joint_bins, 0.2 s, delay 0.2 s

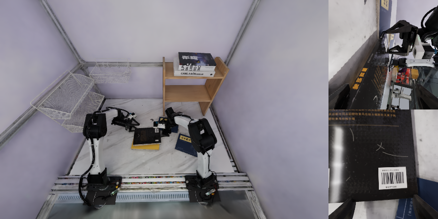R joints 24 116 78 -38 -33 -65, 339 -47 32, -4 56 -83, 100 6 -2, 80. L joints 0 138 95 -80 72 33, 365 145 59, -18 -95 -26, -4 -26 97, 91. Camera -56 -61 795, 63 -1 -77, -1 -100 1

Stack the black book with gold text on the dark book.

128 128 128 128 128 128 223 128 125 125 131 129 127 255
